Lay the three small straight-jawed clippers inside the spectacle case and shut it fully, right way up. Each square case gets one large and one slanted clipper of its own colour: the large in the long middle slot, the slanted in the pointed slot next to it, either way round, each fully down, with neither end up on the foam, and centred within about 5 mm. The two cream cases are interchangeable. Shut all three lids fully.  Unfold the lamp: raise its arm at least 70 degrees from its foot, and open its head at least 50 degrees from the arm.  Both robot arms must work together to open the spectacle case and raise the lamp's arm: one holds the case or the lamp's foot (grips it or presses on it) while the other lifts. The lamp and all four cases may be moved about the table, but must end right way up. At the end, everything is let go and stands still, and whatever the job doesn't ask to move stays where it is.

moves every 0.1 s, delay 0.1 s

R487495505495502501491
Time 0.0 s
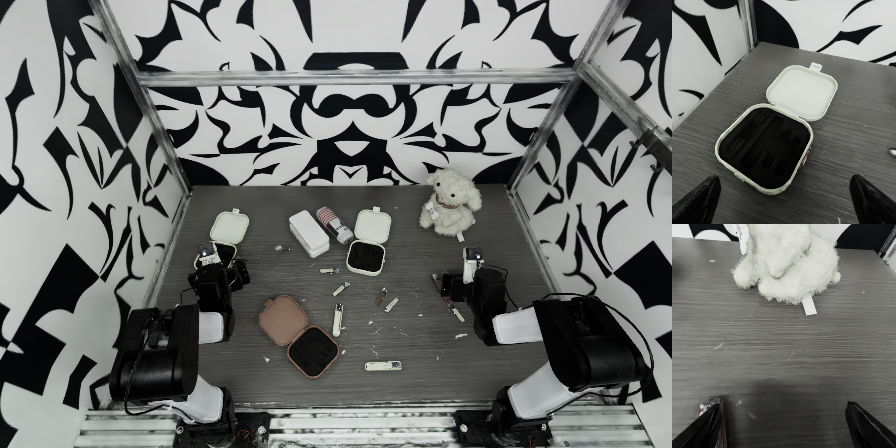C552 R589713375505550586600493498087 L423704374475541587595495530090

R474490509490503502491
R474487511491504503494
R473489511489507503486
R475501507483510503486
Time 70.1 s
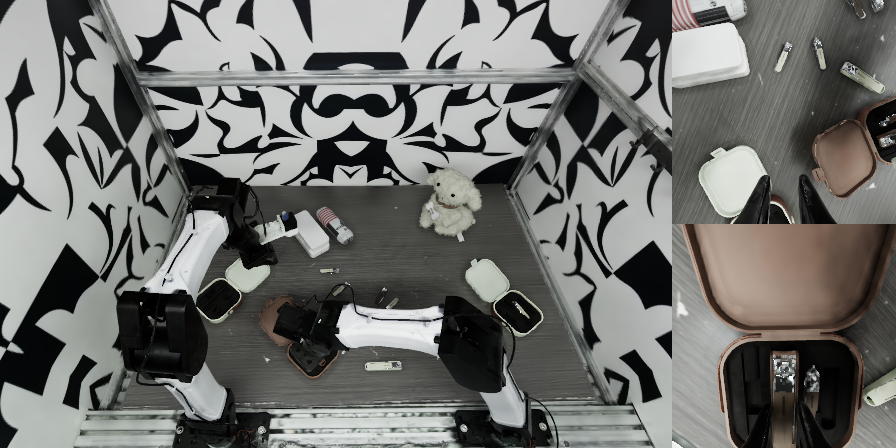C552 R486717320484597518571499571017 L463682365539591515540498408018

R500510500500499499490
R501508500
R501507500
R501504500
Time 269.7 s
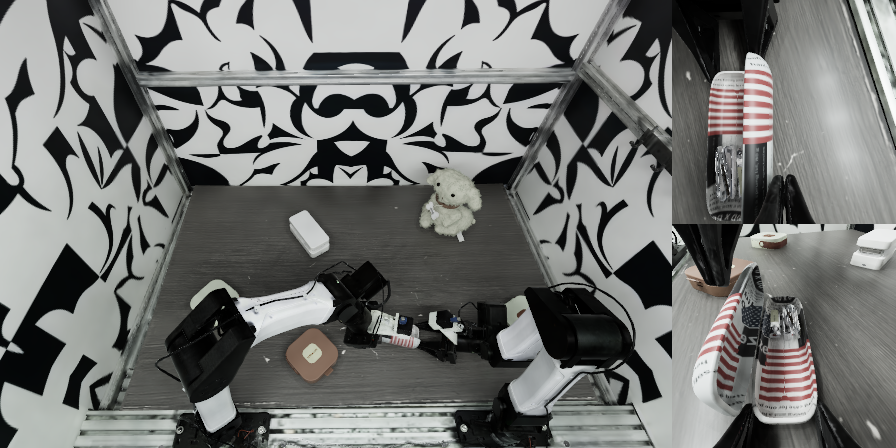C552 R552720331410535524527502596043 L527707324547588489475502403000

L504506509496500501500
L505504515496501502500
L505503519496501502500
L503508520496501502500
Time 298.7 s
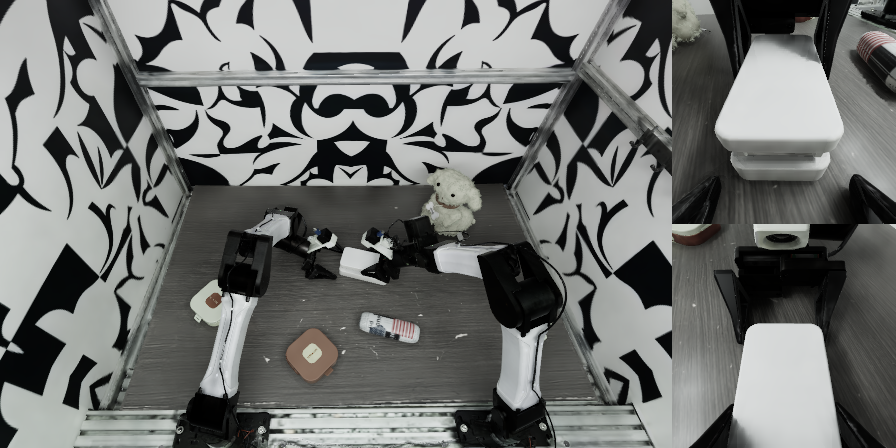C552 R521712381421558521527502596065 L505721386590537475474499404089

L513498498
L513500497
L514500496500500503500
L515501495500501503500
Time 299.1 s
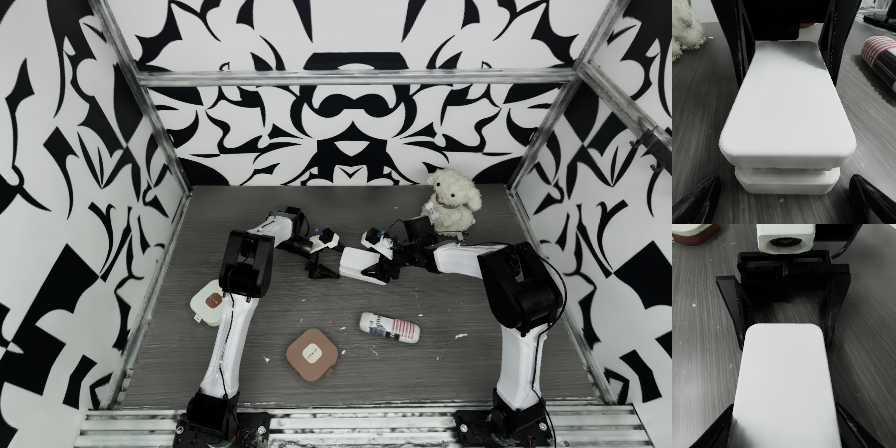C552 R521712381421558521527502596065 L507721386591534476475500403089

L513501495500501504500
L509502496501500504500
L506502497501500504500
L503502497501500505500
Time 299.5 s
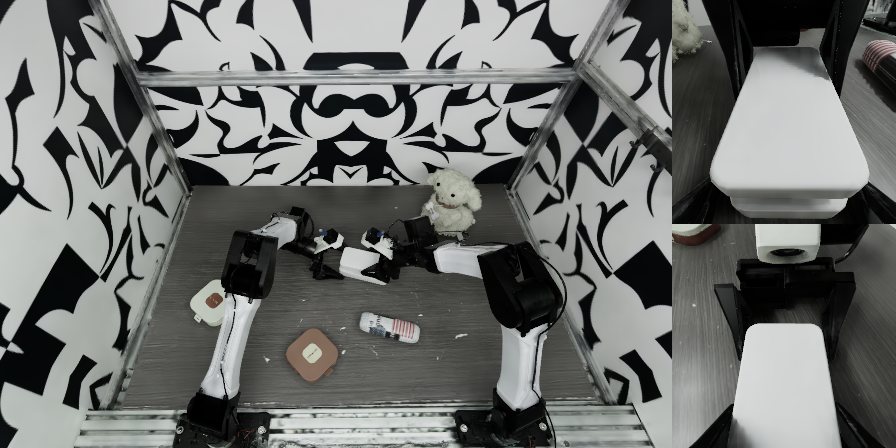C552 R521712381421558521527502596065 L509721386591533476474500403089

L503502498501500505500
L503502498501500505500
L503502498501500504500
L502501498500500504500
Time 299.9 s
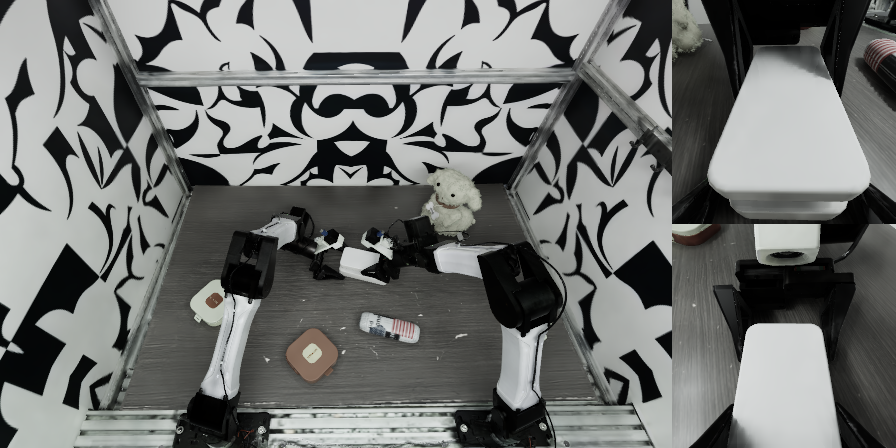C552 R521712381421558521527502596065 L510721385590536476474500403089

hold
hold
hold
hold
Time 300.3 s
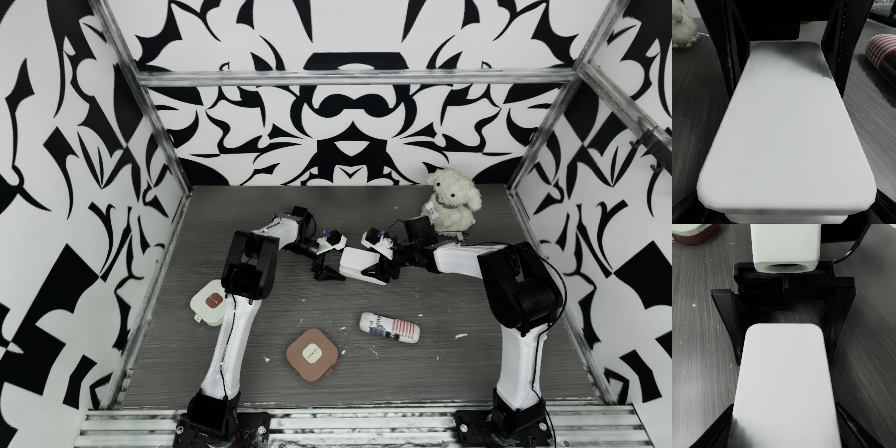C552 R521712381421558521527502596065 L510722385590537476474499403089

L499499500500500500460
L499499500500500500460
L499499499500500500460
L499499500500500499460
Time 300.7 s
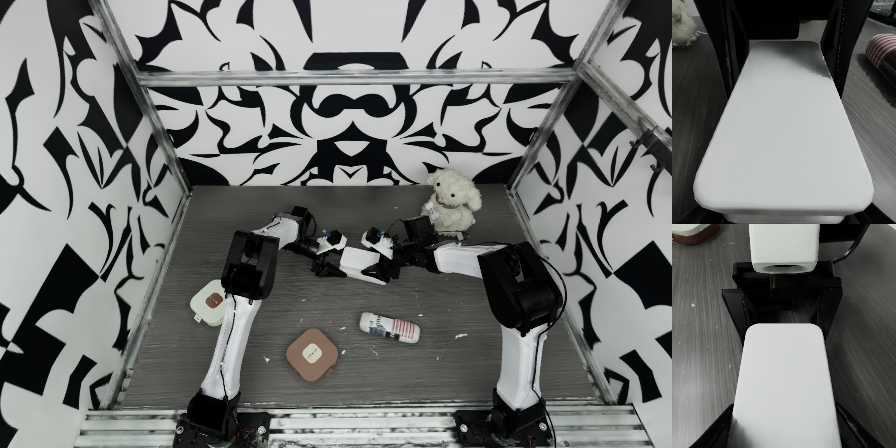C552 R521712381421558522528502596065 L510722385589538476474499403067

L499499500500500499460
L500499500500500499460
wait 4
R501490500
R502481500
R504472499
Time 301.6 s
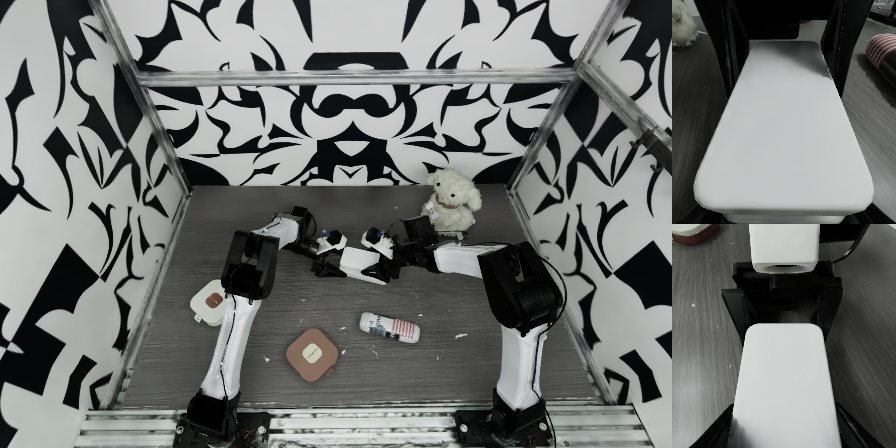C552 R521712381421558521527502596065 L510721385589538476474498403067

R505464497
R508456496
R511450496503500502490 L499500502
R514446497504499503490 L498501503503500500490
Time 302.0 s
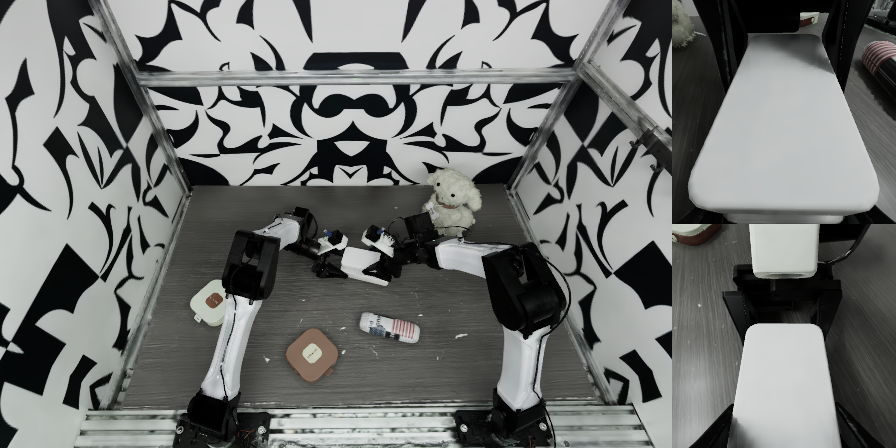C552 R523707380423561520528505596065 L512721383589536474473496404067

R517447497505499503490 L497502505504500500490
R520450496504499503490 L496502505504500500490
R523454495504499502490 L496502505503500500490
R526459494504499502490 L496502505503500500490
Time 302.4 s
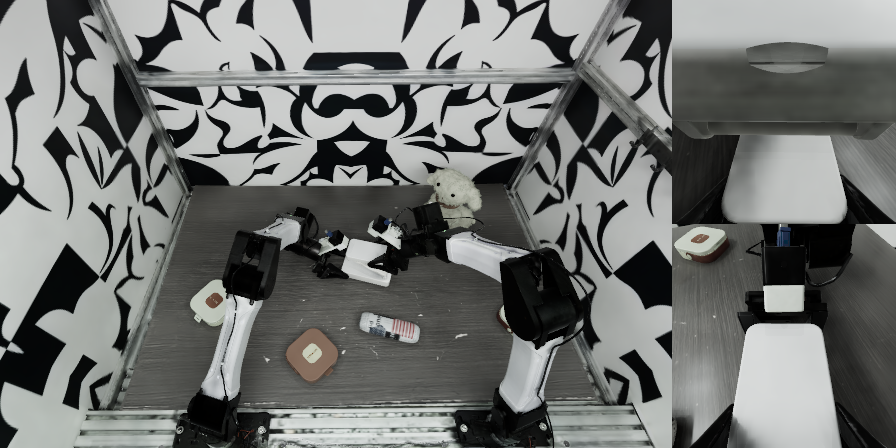C552 R526698379422559520528505596065 L512721383589536474473496404067

R528463493504499501490 L497501505503500500490
R530466493504499501490 L497501505503500500490
R531469492504499500490 L497501505503500499490
R531474492503499499490 L498501504
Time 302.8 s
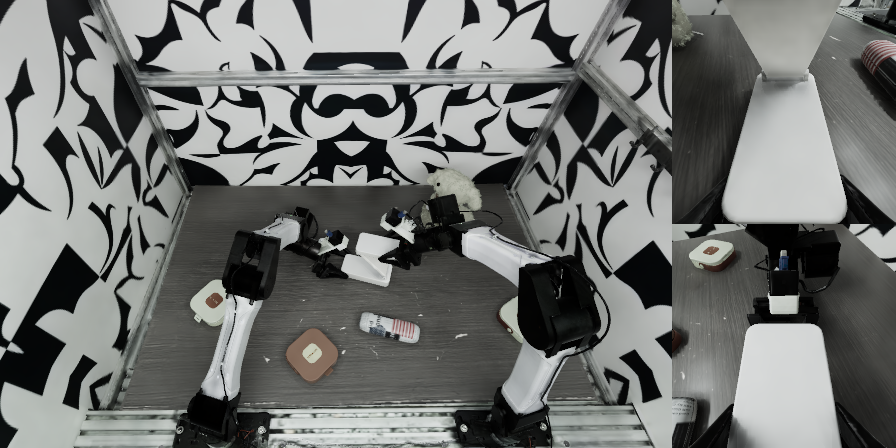C552 R533690378420557520528504596065 L511721384589537474474496404067

R529480491503499499490 L500501503
R525484492 L502501501
R519489493 L503501499
R516490493502500498490 L503501498
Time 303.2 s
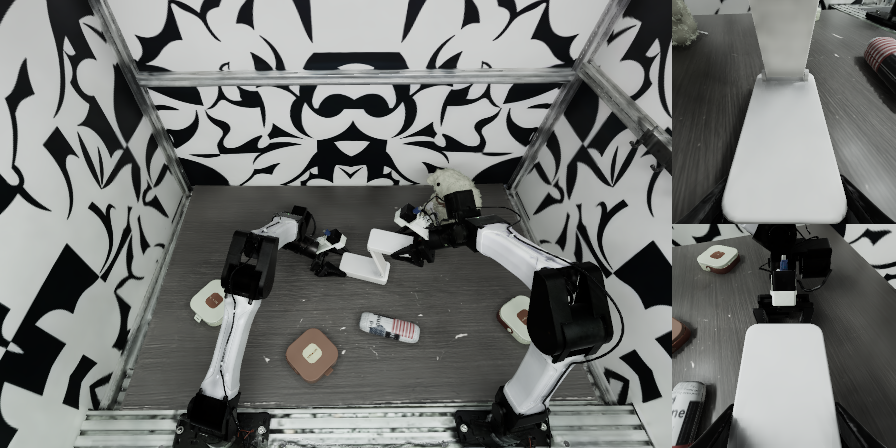C552 R539686377420556520527503596065 L510721385589538475474497403067

R515491494502500498490 L503501498
R516491493502500498490 L503501498
R516492493502500498490 L503501498
R516492493502500498490 L503501498
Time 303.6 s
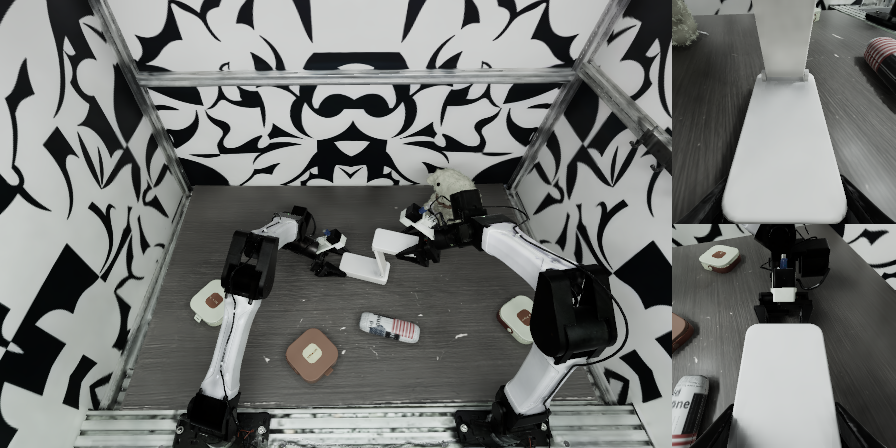C552 R542685376420556520527504596065 L510721385589537475474497403067

R516492493502500498490 L503501498
R513493494502500498490 L503501498
R510494495502500498490 L502500499
R507494496502500497490
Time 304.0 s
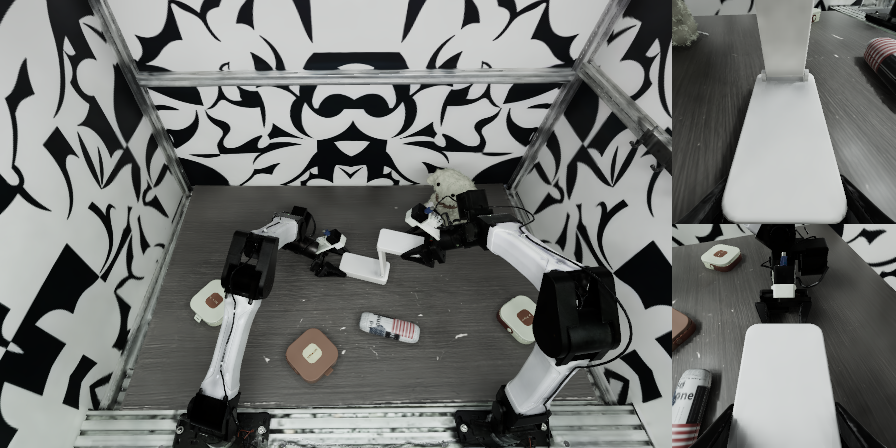C552 R544684376419556520527504596065 L510721385590537475474497403067

R507494496502500497490
R507494496502500497490
R505495496
R503496498
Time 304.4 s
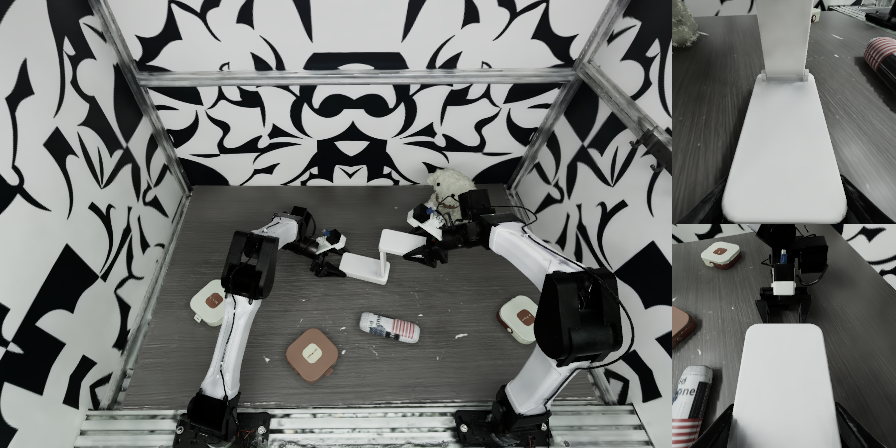C552 R546684375421558521527502596065 L510721385590537475474498403067

R500497499
R499497500
R499497500
R499497501
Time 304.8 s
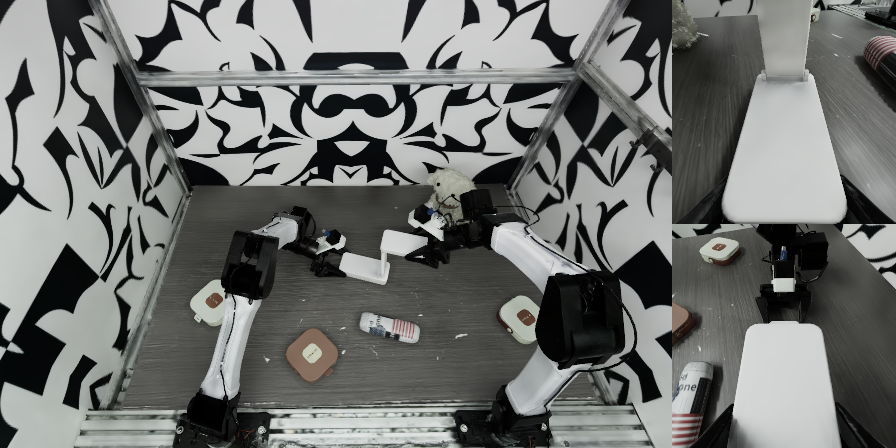C552 R546683374421558521527502596065 L510721385590537475474499403067

R499497501
R499497501
R499497501
R499497501
R499498500
R499498500
R499498500
R499498500500500501525
R499498499500500501525
R499498500500500501522
R499499502 L500500499496499502490
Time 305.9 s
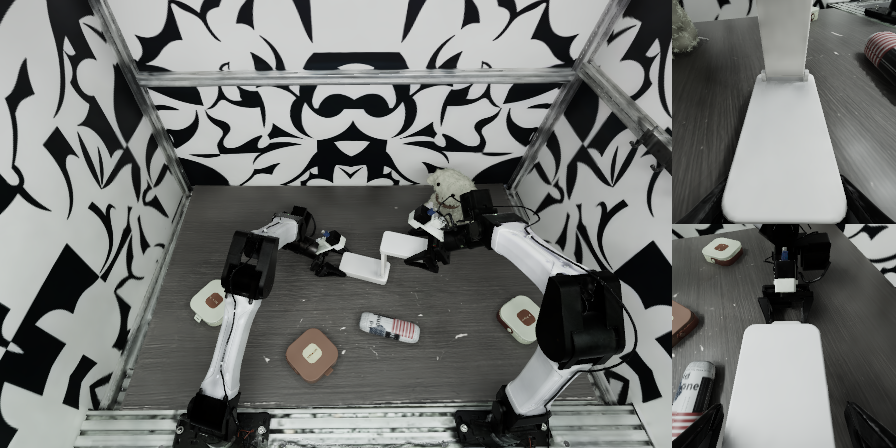C552 R546683374421558520526502597088 L510721385590537476473502404067

R500500502 L500500499496499502490
R500501503 L500500499496498502490
R507496501 L500500499496499501490
R514491499 L500500499497499501490
R520485497
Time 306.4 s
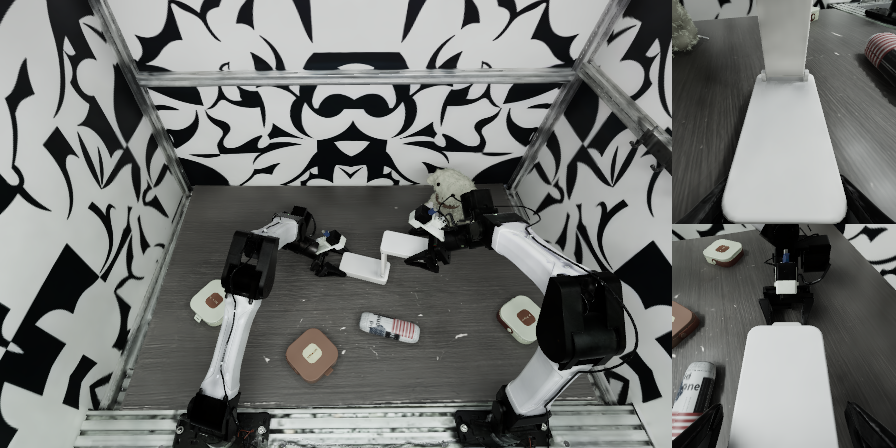C552 R549682374421558521528502596088 L510721385590537476473501404067

R521481494
R519478491
R517477489
R511486490
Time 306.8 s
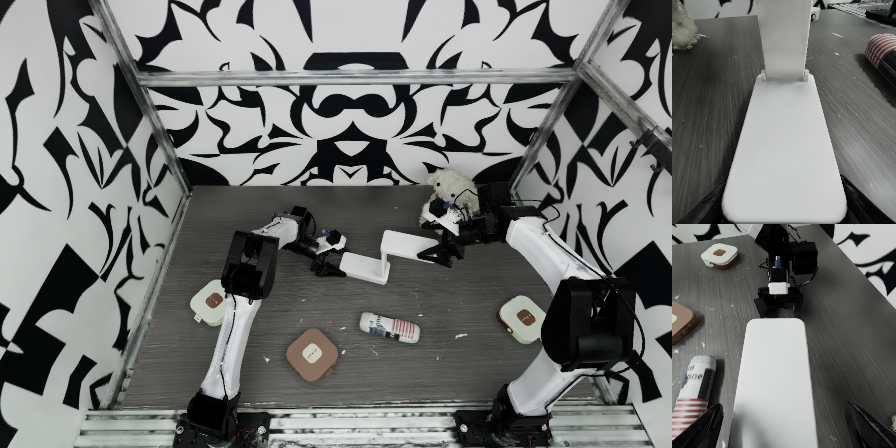C552 R555675374421557523529500596088 L510721385590537476474500404067

R505494490
R500502491497498500500
R500503494
R500502496
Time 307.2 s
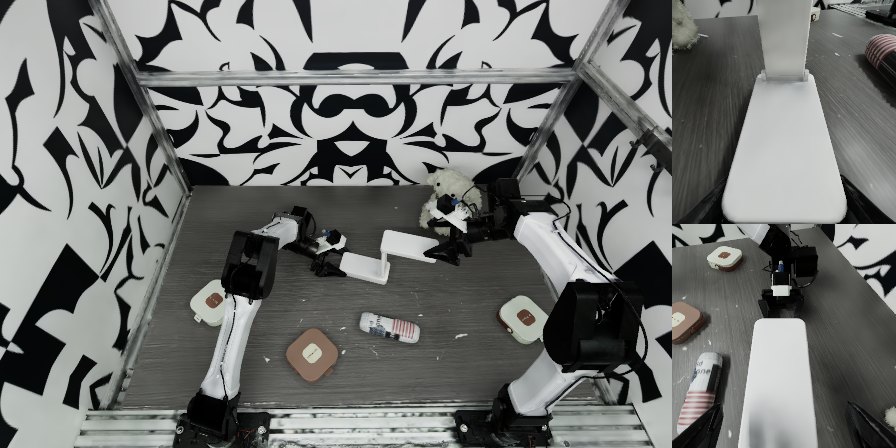C552 R556673373421557522527501596088 L510721385590537476474500403067

R500502497
R500502498
hold
hold
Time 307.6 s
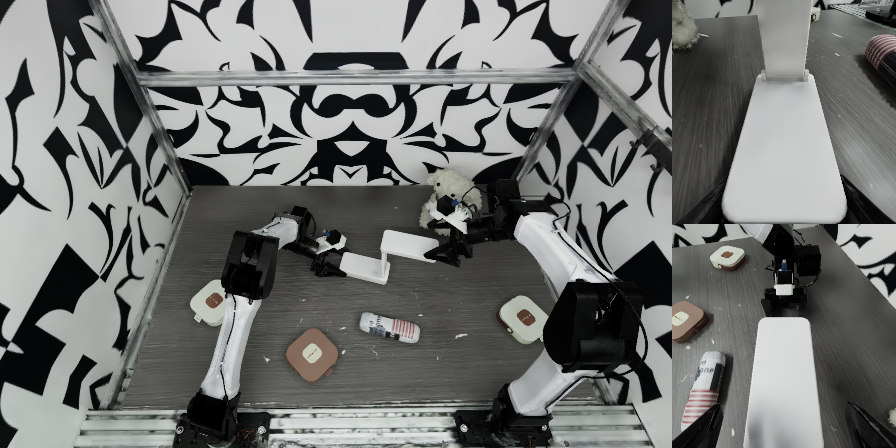C552 R556673372421557521527502596088 L510721385590537476474500403067

hold
hold
L500500499500500500524
L500500499500500500524
L500500499500500500521
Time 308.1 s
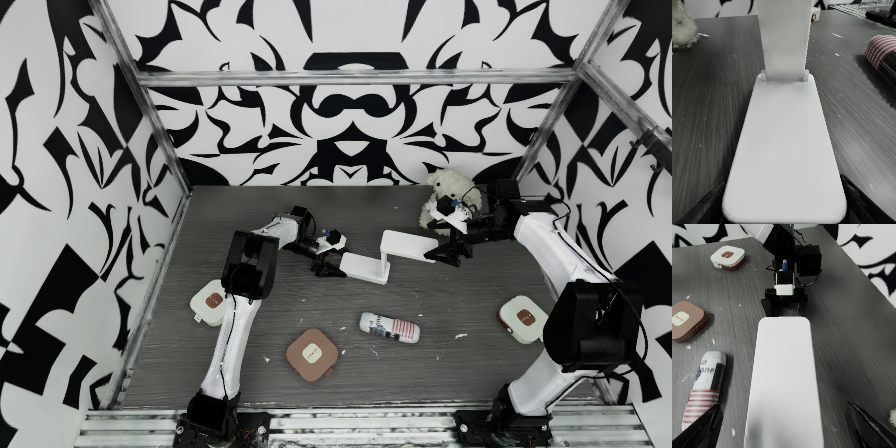C552 R556673372421557521527502596088 L510721385590537475474499403089

hold
hold
hold
L491497503
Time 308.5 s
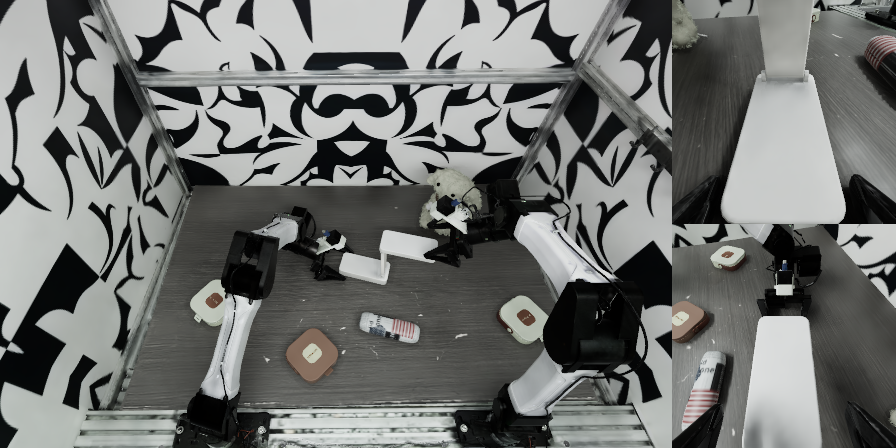C552 R556673372421557521527502596088 L510721385590537475474499403089

L483494506
L476488507
L472484510
L470483508
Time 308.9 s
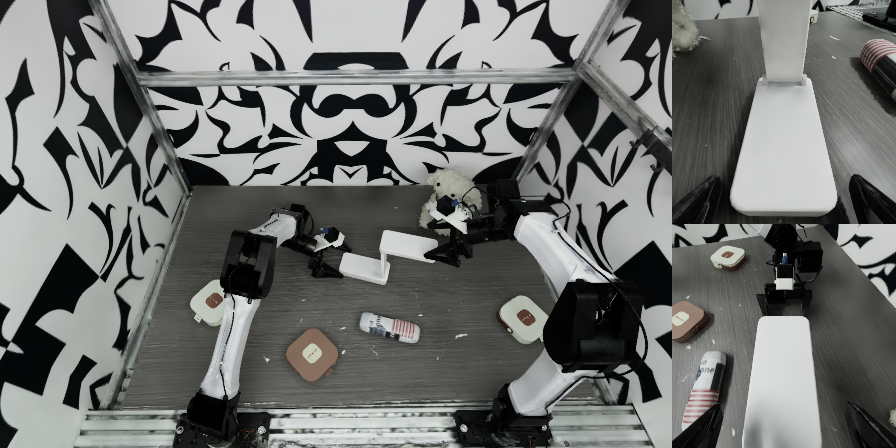C552 R556673372421557521527502596088 L507717387589538476474500404089

L471482505
L481489500
L489496497
L494503496
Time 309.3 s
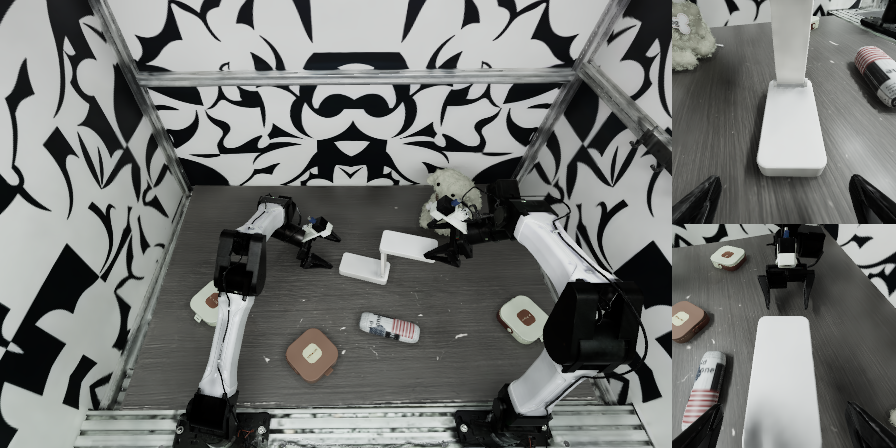C552 R556673372421557521527502596088 L500711389589538476474500403089

L495504498
L496504500
L497504501
L497504502
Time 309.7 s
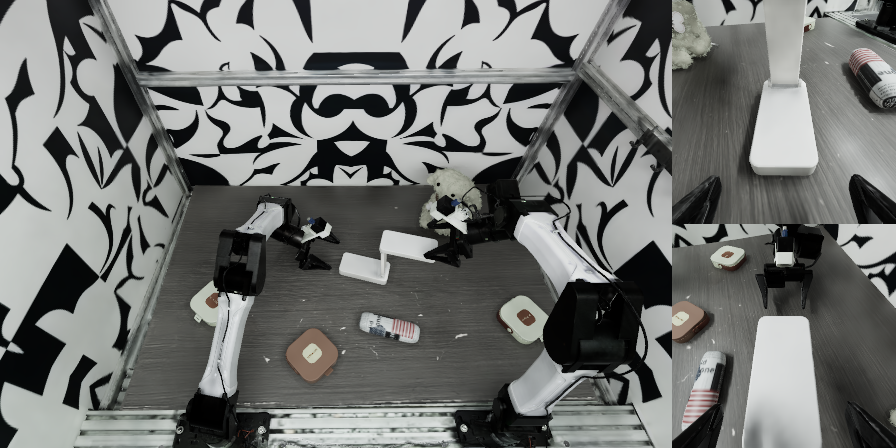C552 R556673372421557521527502596088 L500712388589537475473499404089

L498501502
L498499502
L498498502
L499498501
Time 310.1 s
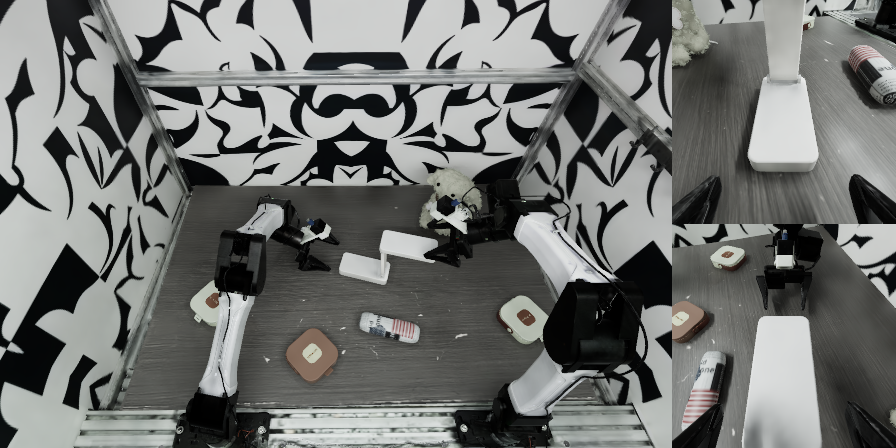C552 R556673372421557521527502596088 L499713388589537475473499404089

L500498501
L501498500
L501498500
L501498500
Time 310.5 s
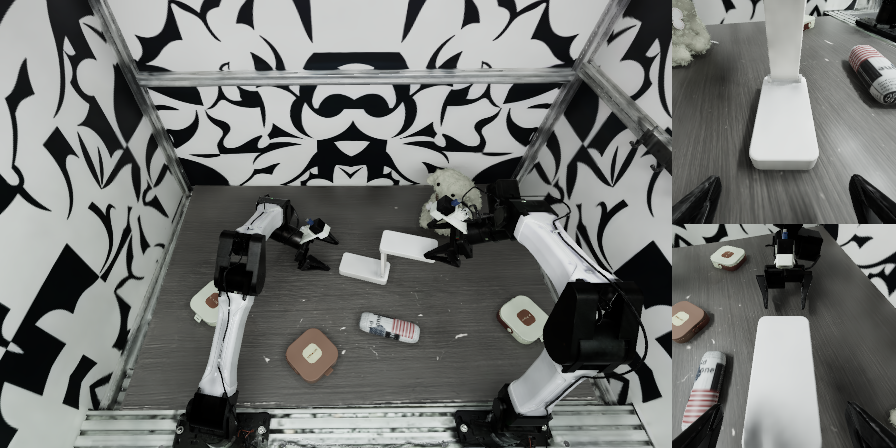C552 R556673372421557521527502596088 L499713388589537475473499404089

hold
hold
hold
hold
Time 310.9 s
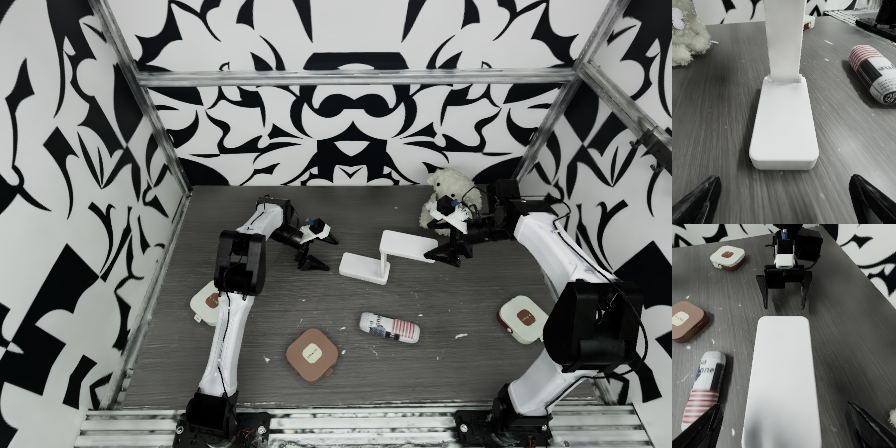C552 R556673372421557521527502596088 L499713388589537475473499404089

hold
hold
hold
hold
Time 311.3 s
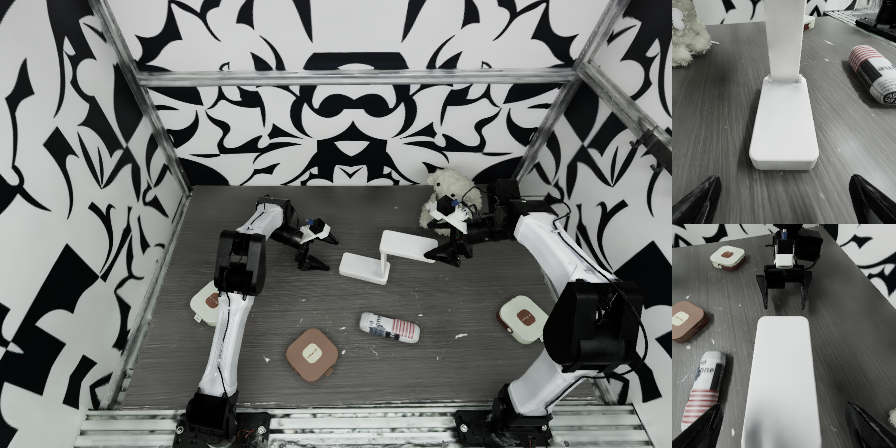C552 R556673372421557521527502596088 L499713388589537475473499404089

done
